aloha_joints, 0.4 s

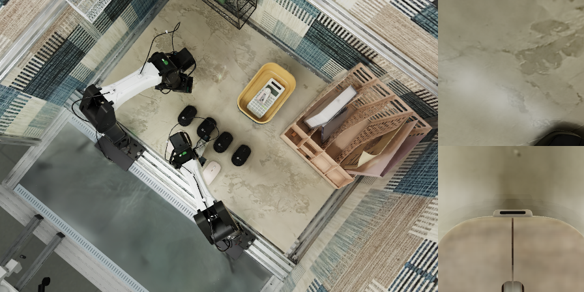R joints 68 108 74 -56 -1 62, 127 9 45, -2 0 -100, 9 -100 0, 55. L joints -12 101 80 -69 0 -43, 319 240 105, -1 0 -100, 53 -85 -1, 92. Camera 202 -97 1187, 3 5 -100, 62 -79 -2
[-0.203, 1.769, 1.401, -1.196, -0.002, -0.755, 0.99, 1.189, 1.887, 1.295, -0.984, -0.013, 1.088, 0.59]

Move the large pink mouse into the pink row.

[-0.203, 1.769, 1.401, -1.196, -0.002, -0.755, 1.00, 1.196, 1.942, 1.216, -0.869, 0.007, 1.182, 0.47]
